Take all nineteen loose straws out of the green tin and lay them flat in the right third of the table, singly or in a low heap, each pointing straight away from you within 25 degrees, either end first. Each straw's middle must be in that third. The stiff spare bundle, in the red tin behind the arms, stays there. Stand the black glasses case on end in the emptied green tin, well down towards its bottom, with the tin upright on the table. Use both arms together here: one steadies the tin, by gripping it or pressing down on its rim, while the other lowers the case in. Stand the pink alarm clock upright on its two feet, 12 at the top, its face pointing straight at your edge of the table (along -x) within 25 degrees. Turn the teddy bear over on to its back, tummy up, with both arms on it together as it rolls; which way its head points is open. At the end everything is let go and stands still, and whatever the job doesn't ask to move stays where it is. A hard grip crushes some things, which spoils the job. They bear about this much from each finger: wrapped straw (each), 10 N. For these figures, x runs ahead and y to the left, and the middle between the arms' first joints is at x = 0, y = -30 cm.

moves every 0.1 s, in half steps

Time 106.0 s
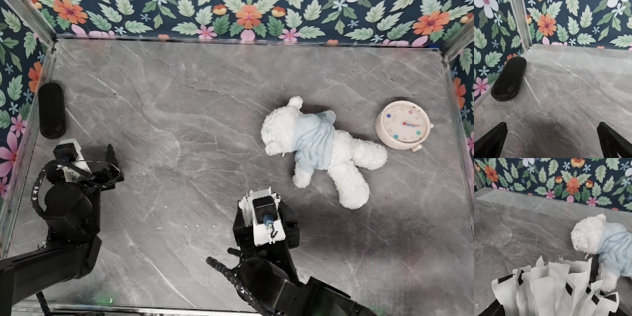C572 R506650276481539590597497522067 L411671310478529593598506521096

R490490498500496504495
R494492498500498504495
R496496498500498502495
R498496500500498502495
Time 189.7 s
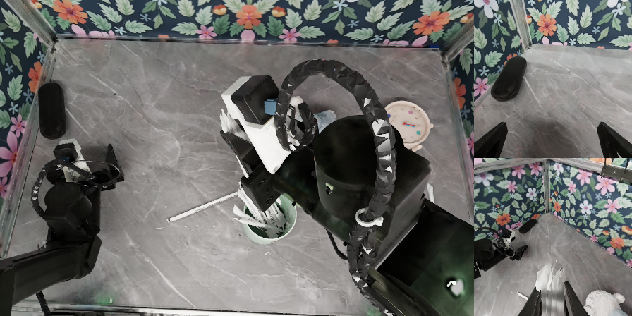C572 R496592288434539564570500572022 L411671310478529593598506521096

R576496492
R611506486
R627518478
R635540469498492498500
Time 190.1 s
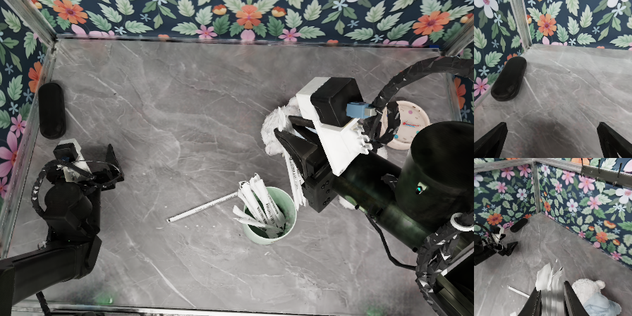C572 R515592288437537569574499568022 L411671310478529593598506521096

R632552463496488498500
R622570460494486498500
R614578456492484498500
R606586455480490495500
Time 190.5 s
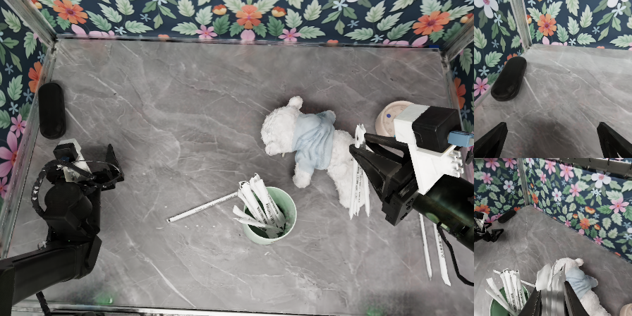C572 R540601285441538571577499564022 L411671310478529593598506521096

R604590455470498493500
R600598453459504490500
R602612451451512490500
R600624449447516491500
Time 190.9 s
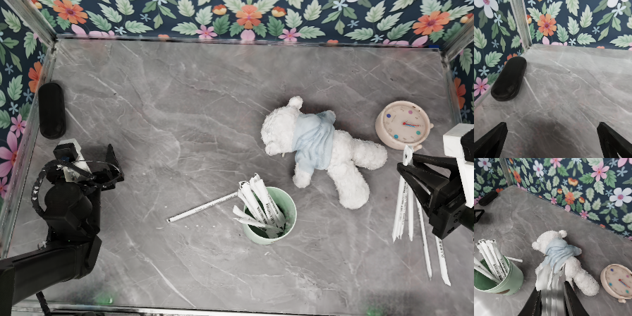C572 R561612282453552571584501555022 L411671310478529593598506521096

R598632453443518491500
R594640455442520493500
R594640459441524491500
R592644461443528489500
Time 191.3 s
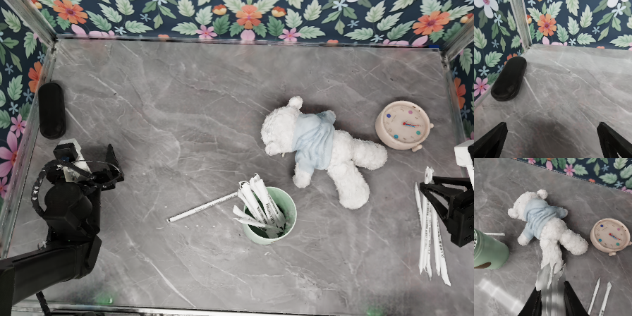C572 R578631278466571562591508540022 L411671310478529593598506521096

R592646465443530489500
R589650472441534487500
R587650480441538485500
R578654490441542481500
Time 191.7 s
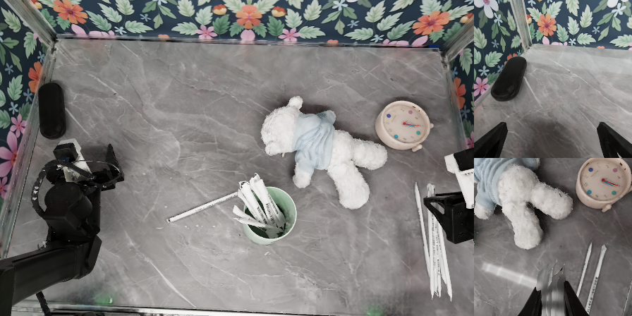C572 R591653275482588544597509522022 L411671310478529593598506521096

R570656499441548479500
R551646510447544481500
R535634514455540482500
R525610515471530487500
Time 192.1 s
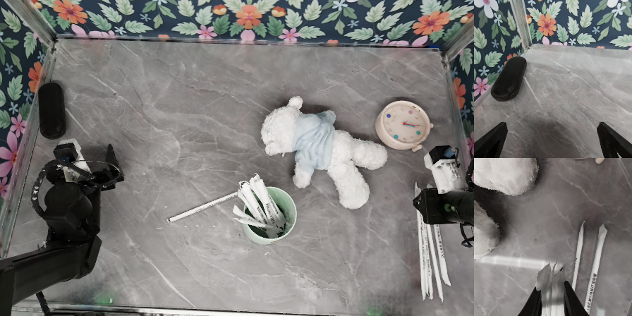C572 R598675279497597523600502504022 L411671310478529593598506521096

R517594513484522493500
R510572505492514498500
R504556504494510500500
R498542498494506502500
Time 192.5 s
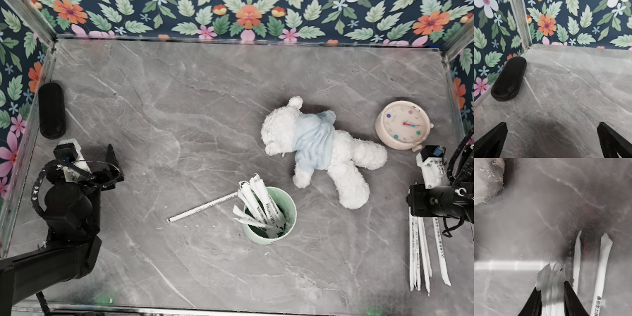C572 R600684282502598521600498498022 L411671310478529593598506521096

R494536494492504504500
R491532486490504504500
R491528482488502507500
R489524481488502507514
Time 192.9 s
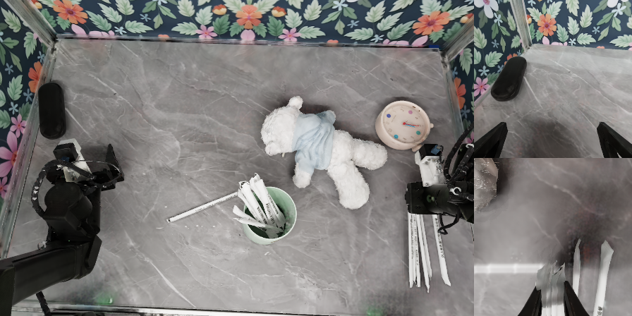C572 R601686284503597523600497497024 L411671310478529593598506521096

R489522479488502507513
R489520477488502507508
R489520475486502507500
R489520477488502507500
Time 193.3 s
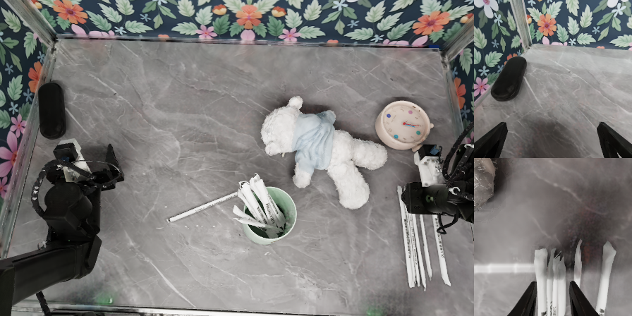C572 R601687283503598521600498496034 L411671310478529593598506521096

R491516478490502506500
R493508484494500504500
R496502492
hold
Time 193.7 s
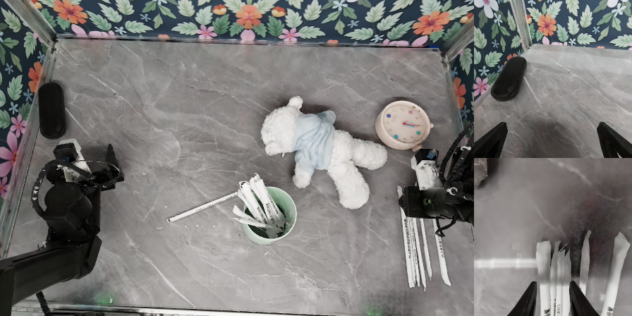C572 R600689281501598517600500496034 L411671310478529593598506521096

hold
hold
hold
hold
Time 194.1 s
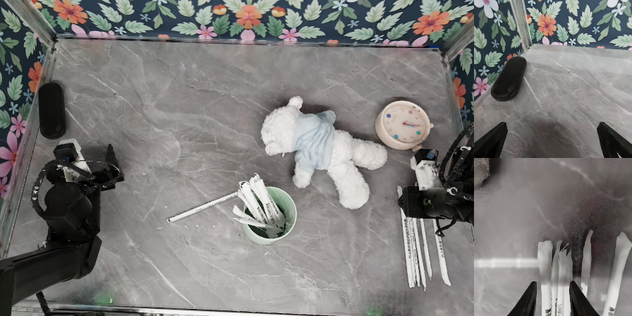C572 R599689281500598518600500496034 L411671310478529593598506521096

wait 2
R502482502
R500464502
R500428502506494502500
R500392510514488505500
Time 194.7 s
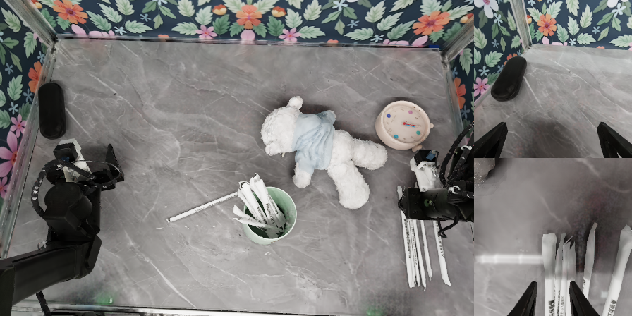C572 R598686280498599516600502497034 L411671310478529593598506521096

R489372511531472513500
R476372501541458518500
R449386484543446524513
R429392479545440528513
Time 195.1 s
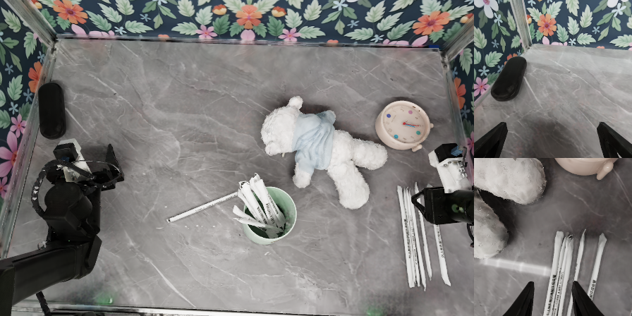C572 R596668279487594533599509514043 L411671310478529593598506521096

R407398477550436530521
R392402471550436532514
R376408466552434531522
R368414460550436534515
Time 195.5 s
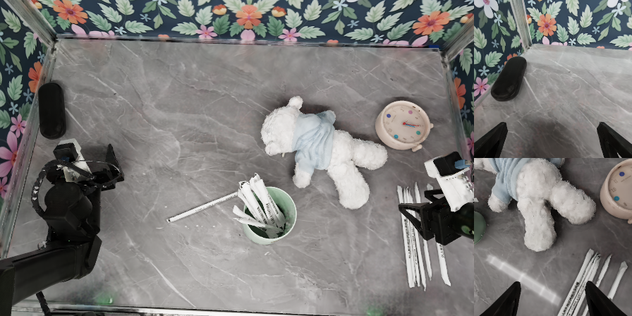C572 R582655275463581546588515545070 L411671310478529593598506521096

R360422459550436534522
R352424459552436533514
R346430462552436535515
R348434463552438535508
